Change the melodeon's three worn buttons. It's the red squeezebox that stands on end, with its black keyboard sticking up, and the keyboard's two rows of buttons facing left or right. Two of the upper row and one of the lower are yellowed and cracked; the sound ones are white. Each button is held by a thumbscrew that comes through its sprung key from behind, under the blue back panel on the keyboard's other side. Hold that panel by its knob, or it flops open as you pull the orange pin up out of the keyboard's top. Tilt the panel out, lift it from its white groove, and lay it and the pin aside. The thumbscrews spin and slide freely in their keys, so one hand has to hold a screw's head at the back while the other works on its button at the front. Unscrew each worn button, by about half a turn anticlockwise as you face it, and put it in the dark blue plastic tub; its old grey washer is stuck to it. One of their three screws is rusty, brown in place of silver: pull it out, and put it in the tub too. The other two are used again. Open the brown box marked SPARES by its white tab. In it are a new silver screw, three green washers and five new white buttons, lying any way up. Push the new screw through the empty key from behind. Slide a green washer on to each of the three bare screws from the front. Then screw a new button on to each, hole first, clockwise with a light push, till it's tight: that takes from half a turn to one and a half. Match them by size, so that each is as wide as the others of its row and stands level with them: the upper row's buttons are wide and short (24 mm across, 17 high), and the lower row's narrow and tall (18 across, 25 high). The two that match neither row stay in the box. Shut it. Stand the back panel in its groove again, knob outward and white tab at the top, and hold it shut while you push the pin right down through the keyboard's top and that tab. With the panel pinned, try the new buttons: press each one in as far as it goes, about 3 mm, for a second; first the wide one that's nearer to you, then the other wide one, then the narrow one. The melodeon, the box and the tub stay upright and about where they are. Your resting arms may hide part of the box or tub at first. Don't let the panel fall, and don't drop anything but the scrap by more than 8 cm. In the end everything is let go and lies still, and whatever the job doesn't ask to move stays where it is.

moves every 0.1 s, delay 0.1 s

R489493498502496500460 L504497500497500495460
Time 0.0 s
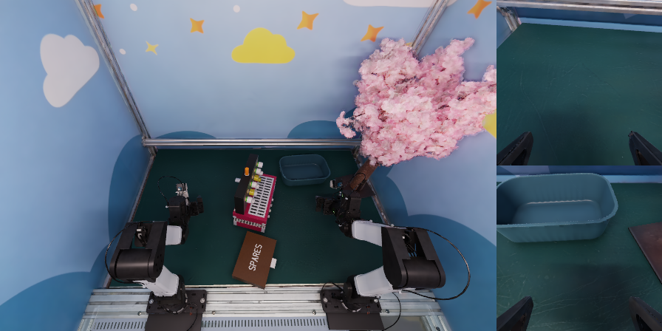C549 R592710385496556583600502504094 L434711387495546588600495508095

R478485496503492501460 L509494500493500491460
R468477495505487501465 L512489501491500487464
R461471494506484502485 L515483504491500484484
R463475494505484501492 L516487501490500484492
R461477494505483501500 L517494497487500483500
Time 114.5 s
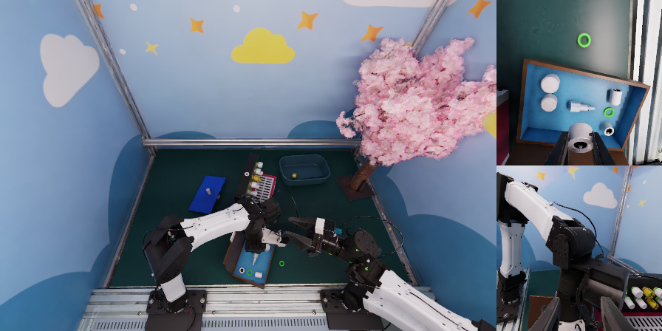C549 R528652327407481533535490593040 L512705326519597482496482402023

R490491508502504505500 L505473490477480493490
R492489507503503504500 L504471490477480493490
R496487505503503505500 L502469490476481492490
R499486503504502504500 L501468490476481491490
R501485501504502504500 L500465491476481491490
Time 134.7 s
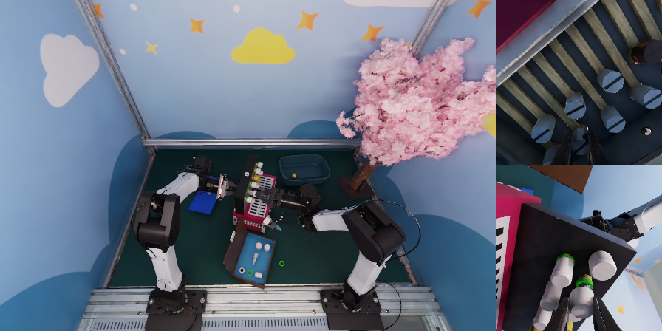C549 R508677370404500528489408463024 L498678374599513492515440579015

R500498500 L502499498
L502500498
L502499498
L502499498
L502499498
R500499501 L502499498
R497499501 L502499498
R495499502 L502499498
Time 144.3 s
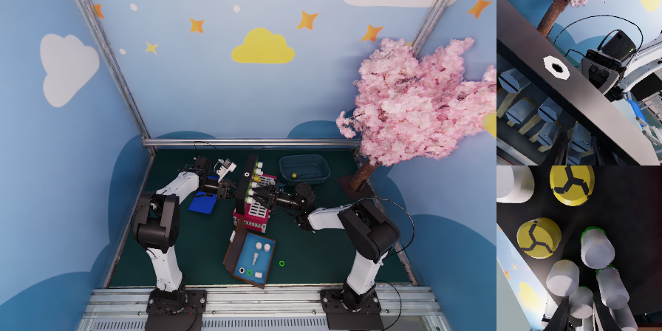C549 R504680371404499528488592463024 L498679372598515488506419442026

L498494502417487507500
L498496502418487507500
L497498503418487509500
L497499503419487510500
L497496503418487509500
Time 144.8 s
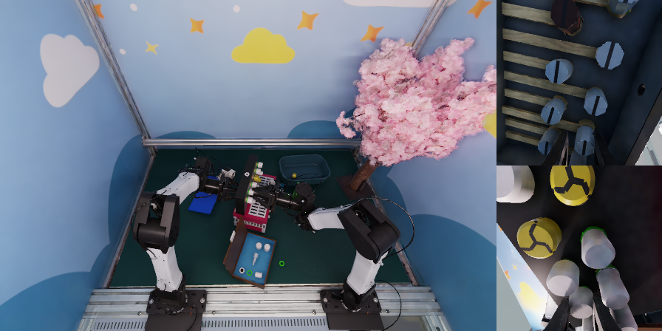C549 R504679371404498529487592464024 L499678372599512489515405529025

R500503498 L496498501431490508500
R499504496498498499490 L496500500446492507500
R499506495498497498490 L496502498457494507500
R499506494498496498490 L495503497463495507500
R499506495499497498490 L496503497471496506484
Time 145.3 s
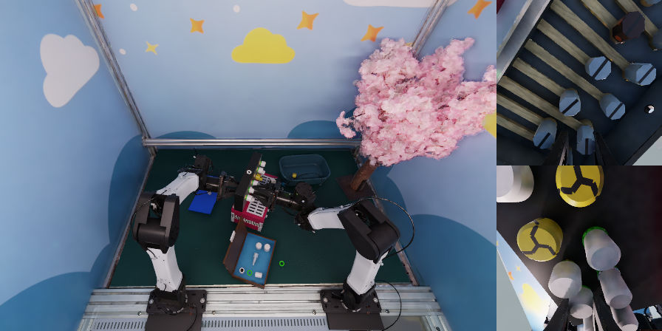C549 R504679371404498529487592463024 L498678373599513491515430570025

R501503498 L500498499484498502484
R502501500 L501499499491499501491
R502501500 L500500498495500500494
R502501500 L500500498499500500494
L500500498500500500495
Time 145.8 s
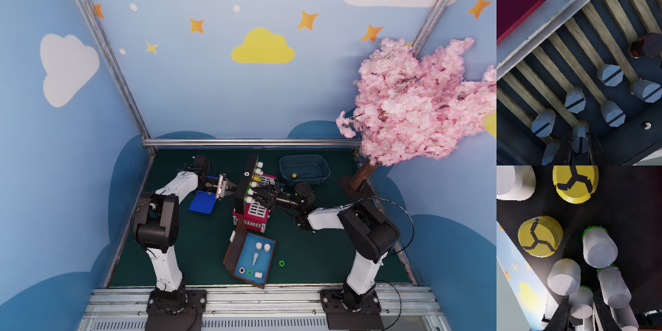C549 R504679371404498528488592464024 L498677373599514492515440578016

L500500498500500500504
hold
hold
hold
hold
hold
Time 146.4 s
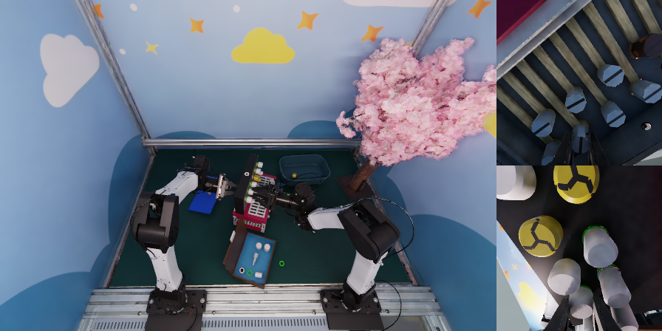C549 R504679371404498528488592464024 L498677373599514492515440579016

L500500499523504497500
L500500499544507495500
R500501500 L500500498563510493500
R498500501 L499499499572511492500
R497500502 L499500499577511491500
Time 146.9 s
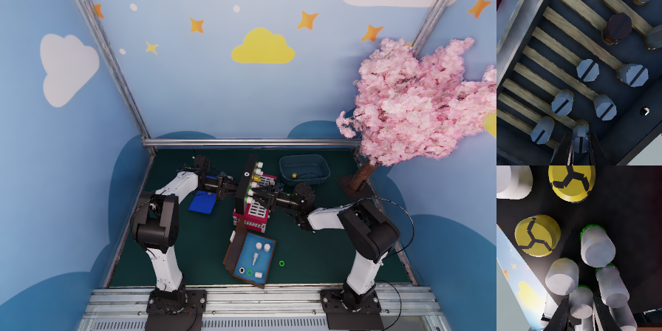C549 R504680370404499527488592463024 L498677373599513491516410540016

R497500502 L499500499579511491500
R497499503 L501500499581512491500
R497499502 L501500500583512491500
R497499502 L501500500585512491500
R497499503 L501499500587512491490
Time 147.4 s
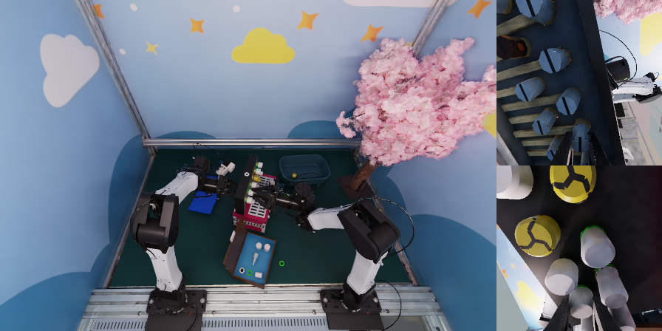C549 R504680370404499527489593465024 L498677372599513489508408462016

R500500500500500500490 L500500500500500500490
L500500500500500500490
L500500500494499501490
L500500500503500500490
hold
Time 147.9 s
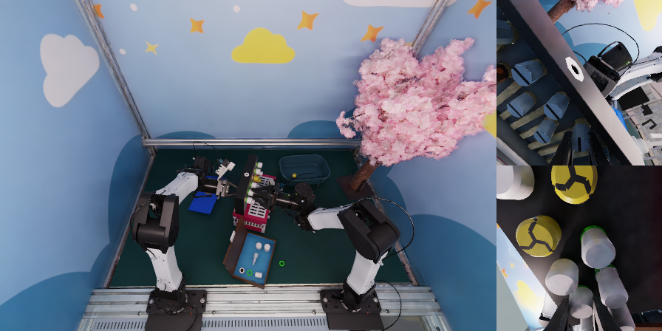C549 R504680370404499527489593465024 L498678372599512488503419441017

L500500500515502499490
L500500501526504498490
L500500500524503498490
L500500501517502499490
L500500501511502499490
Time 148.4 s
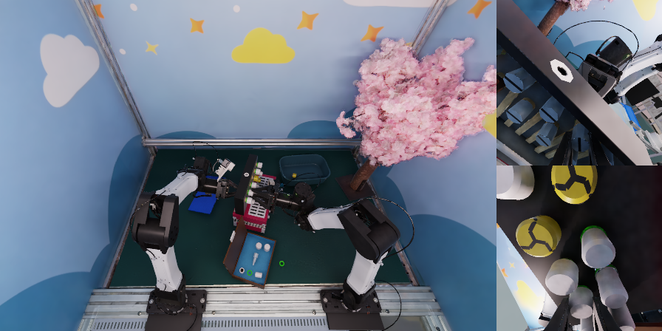C549 R504680370404499527489593465024 L498678372598513488501428430017

L500500501510501499490
L500499501508501500490
L500499501516502499490
L500499501526504498490
L500499501524503498490
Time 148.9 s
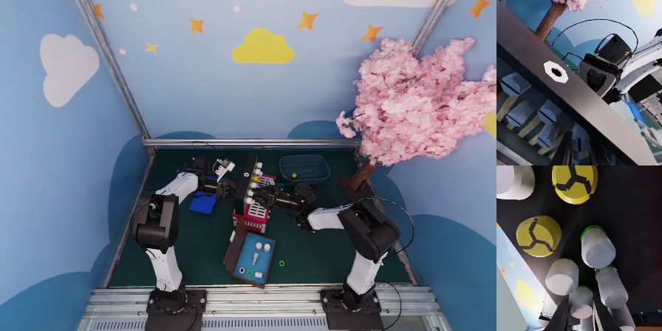C549 R504680370404499526490593465024 L498678372598513488499436424017

L500499501519502498490
L500499502514502499490
L501499502512501499490
L501499502510501500490
L501499502509501500490
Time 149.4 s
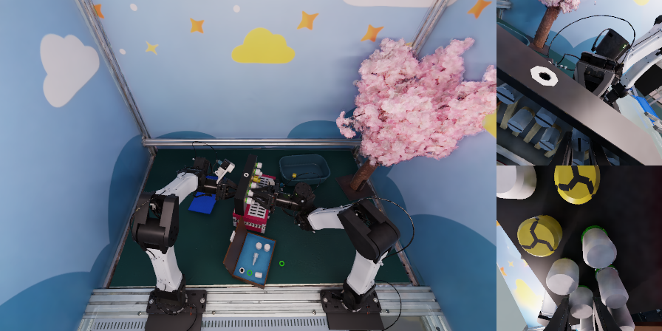C549 R504680370403499526490593466024 L497678372598512488497442418017

L500499502509501500490
L501499502509501500490
L501499502527503498490
L501499502544506496490
R501500501 L501499502559508494490
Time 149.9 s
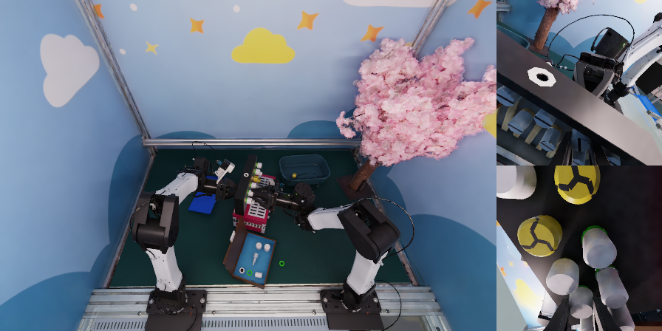C549 R504680370403499526490593466024 L497678372598513488496448415017

R502500501 L501499502568509493490
R503500502 L501499503573510493490
R504501503 L501498504577510492490
R500500500500500500490 L500500500500500500490
L500500500500500500490
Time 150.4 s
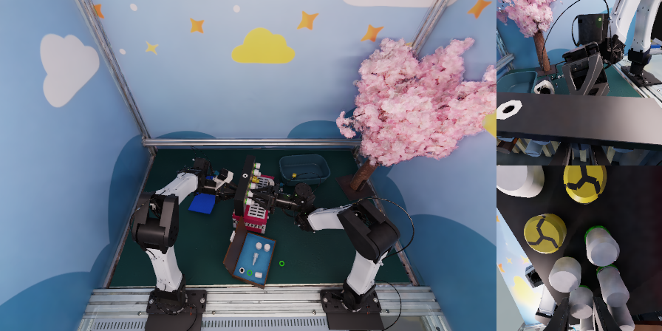C549 R504680369403498525490594468024 L497678371598514487486505401017

L500500500494499500490
R501500500
R502499499
hold
hold
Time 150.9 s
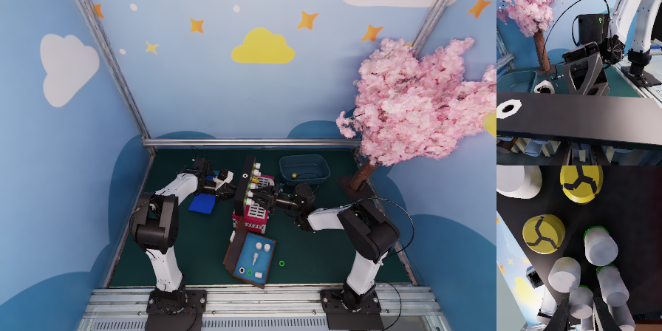C549 R504680369403498525490594467024 L497678371598514487487502401017

L500500501513502499490
L500500501525504497490
L500500501523503498490
L500500501517502498490
L500500501511502499490
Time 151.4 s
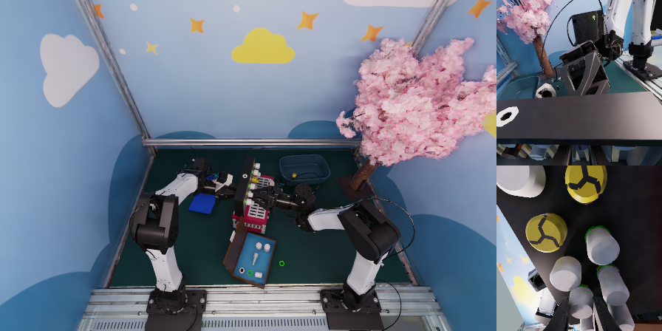C549 R504680369403498525490595469024 L497678371598514487485515402017

L500500501510501499490
L500500501508501499490
L500500501507501499490
L499500501507501499490
L500500502499500500490
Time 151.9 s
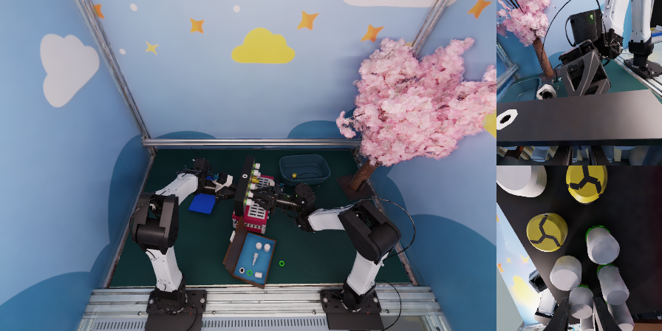C549 R504680368403499525491594469024 L497678371598514487485517403017

L500500502491499501490
R500500501 L500499504491499501490
R500500502 L501499505494499501490
R500500503 L501499508497499501490
R501499505503500500490 L502499509
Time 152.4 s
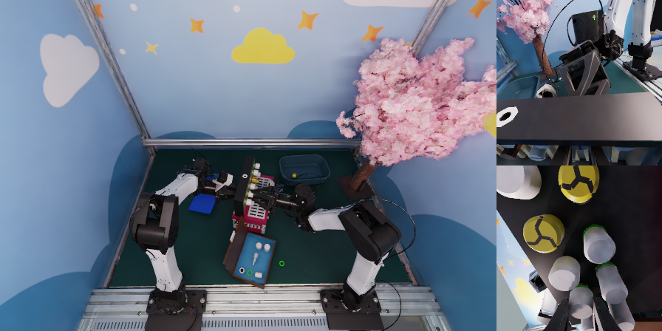C549 R504680368403499525490593465024 L497678370598514487485512402017

R501500506504501500490 L502498511
R502499507504501500490 L503498513501500500490
R502499508505501500490 L503497515
R502499510505501499490 L504497517503500500490
R502499510506501499490 L504497517504500500490
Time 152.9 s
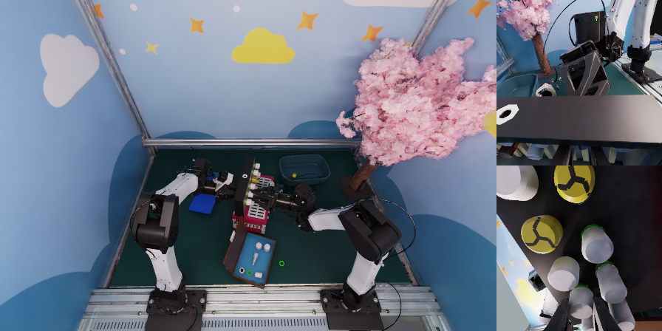C549 R504680368403499525489592463024 L497678370598514487485507401016

R502499510506501499490 L504497517506500499504
R502499510506501499490 L504497517506500499500
R502499510506501499490 L503497517506500499490
R502499510506501499490 L503497517506500499490
R502499510506502499490 L503497517506500499504
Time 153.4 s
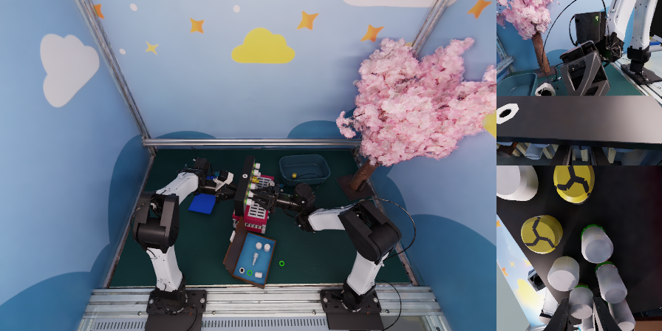C549 R504680369403499525490592463024 L498678371598514486485506401016

R501499508506501500490 L502497515506500499500
R500499506505501500490 L501497512506500499490
R500499505504502500490 L501497511506500499490
R500499504503502500490 L501497510505500499504
R500499504503502500490 L501497510505500499500
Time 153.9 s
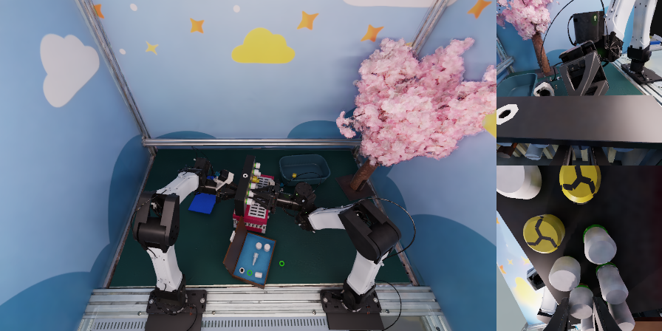C549 R504680369403499524490593466024 L498678371598515486485507401016

R500499504502502500490 L501497510505500499500
R500499504 L501497510505500499490
R500499504 L501497510505500499490
R500499504 L501497511505500499504
R500499504 L501497510504500499500
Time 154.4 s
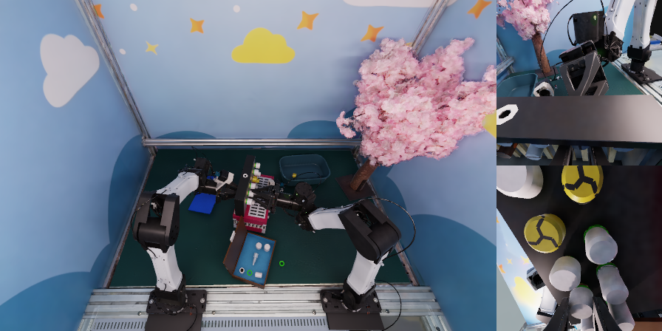C549 R504680369403499524491594467024 L498678371598515486485507401016

R499499504 L501497509504500499500
R499499504 L500497509504500499490
R499499504 L500497509504500499490
R499499504 L500497509504500499504
R499499503 L500497509504499499500
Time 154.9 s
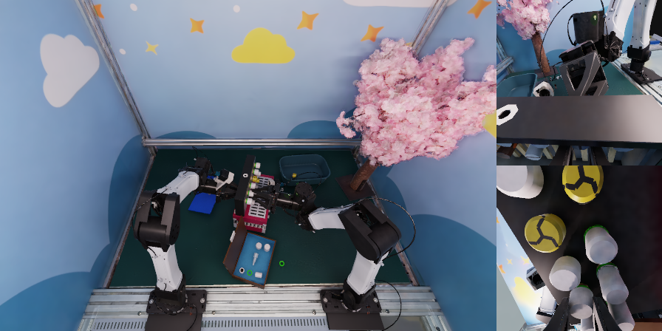C549 R504680369403499524491594467024 L498678371598515486485507401016

R499499503 L500497509504499499500
R499499503 L500497508505499499490
R499499503 L500498508505499499490
R499499502 L500498508505500499504
R499499502 L500498507504500499500
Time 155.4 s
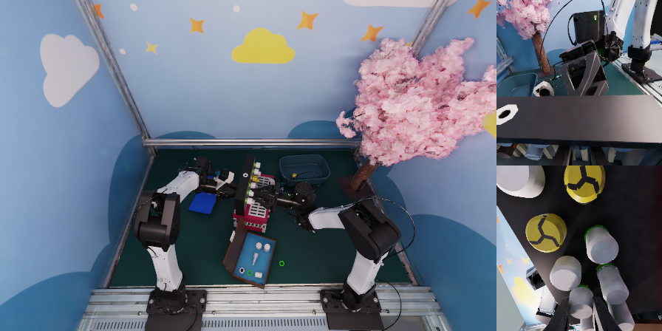C549 R504680370403499525491594467024 L498678371598515486485507401016

L500497507504500499500
R500499500 L500498504503500499490
R501499499 L500499500
R501499499500501501514 L500499500503500499514
R501499499500501501509 L500499501503500499511
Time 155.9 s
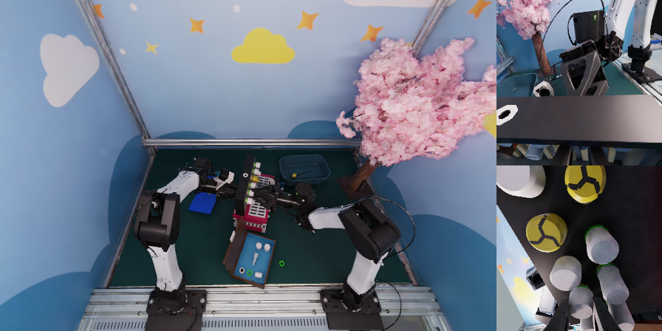C549 R504680370403499525491594468024 L498678372598515486485507401018

R501499499500501501507 L500499501503500499508
R500500494 L497502501
R499500493 L495504502500498502500
R499500493 L495505502500498503500
R499501493 L496505502500498503500
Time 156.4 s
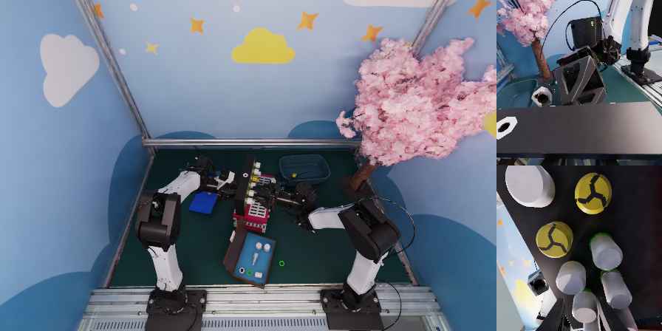C549 R505679371404498528489594469032 L499677371598512484483511402027

R504501491 L492504501500497503500
R509501490 L487504502500495503500
R518501488 L478503503499492502500
R526498486 L471502506499490502500
R527495500504498498500 L470496503497490501500
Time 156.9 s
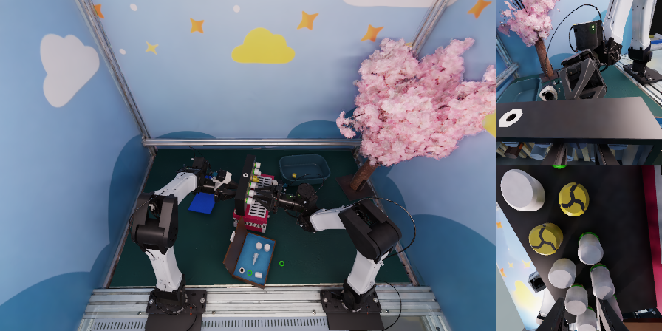C549 R508682371404500529490594466032 L496676371599512489487512402027

R524493514509499497500 L473490499496490500500
R513493512509497497500 L482493496495494500500
R508500517510496496500 L487498499490495499500
R506512521510495495500 L490505506485496498500
R507520527510495494500 L488508508482495497500
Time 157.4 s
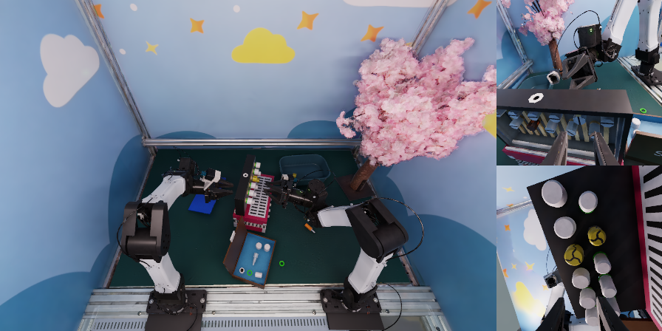C549 R517682379406500533491597476032 L487672372599512499497509400027

R506517526510495495500 L492516519477496498500
R501509522511493497500 L497525530474496499500
R497502512509492499500 L500527531476497499500
R492499504507491499500 L504524535478498500500
R488497497506491500500 L507518539479499502500
